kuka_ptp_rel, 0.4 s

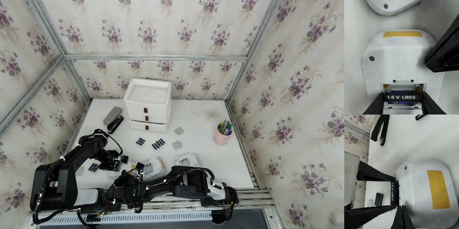R joints 87 128 80 -4 50 104, 138 196 65, 79 39 -47, -15 -63 -76, 0. L joints -1 79 41 -56 20 101, 181 243 52, -6 -34 -94, -98 18 0, 44. Camera -145 -16 882, 64 -7 -77, -6 -100 3

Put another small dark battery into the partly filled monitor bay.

L: GRIP(35.5)
